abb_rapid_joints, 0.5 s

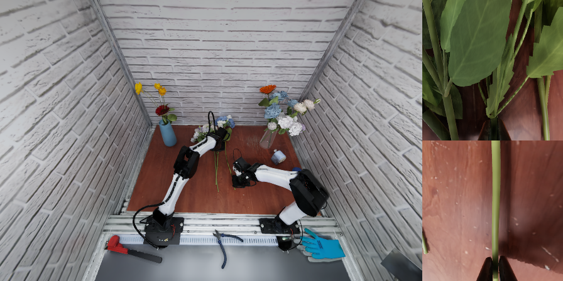R joints 39 91 48 -33 -12 33, 214 -86 23, 4 30 -95, 13 -95 -30, 4. L joints -32 142 119 -43 -6 -28, 497 9 18, 40 -12 -91, -7 -99 11, 4. Camera -131 64 894, 63 0 -78, 1 -100 1
T_ROB_R: MoveAbsJ [39.5,91.3,48.3,-32.9,-12.2,33.4], vmax, fine, tool0;
T_ROB_R: g_MoveTo 4.3;
T_ROB_L: MoveAbsJ [-32.2,142.1,119.4,-43.0,-6.4,-28.2], vmax, fine, tool0;
T_ROB_L: g_MoveTo 4.2;

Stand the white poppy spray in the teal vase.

T_ROB_R: MoveAbsJ [39.5,91.3,48.3,-33.2,-12.2,33.4], vmax, fine, tool0;
T_ROB_R: g_MoveTo 21.8;
T_ROB_L: MoveAbsJ [-35.2,113.4,98.3,-29.2,-16.0,-26.1], vmax, fine, tool0;
T_ROB_L: g_MoveTo 0.0;
